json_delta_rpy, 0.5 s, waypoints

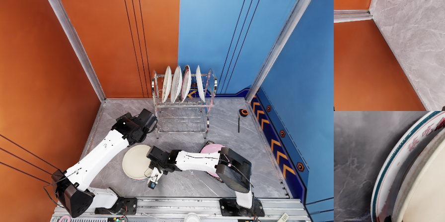R 185 123 51, 21 42 -88, 28 84 46, 4. L 299 253 277, 62 51 -60, -46 -38 -80, 95. Camera -114 35 889, 64 3 -77, 1 -100 -2

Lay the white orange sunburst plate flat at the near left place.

{"right": {"position": {"x": -1.9, "y": -8.0, "z": -12.0}, "rotation": {"roll": -1.2, "pitch": 0.6, "yaw": -0.8}, "grip": 0.19}, "left": {"position": {"x": 0.5, "y": -0.3, "z": 0.9}, "rotation": {"roll": 0.1, "pitch": 0.1, "yaw": 0.1}, "grip": 1.00}}
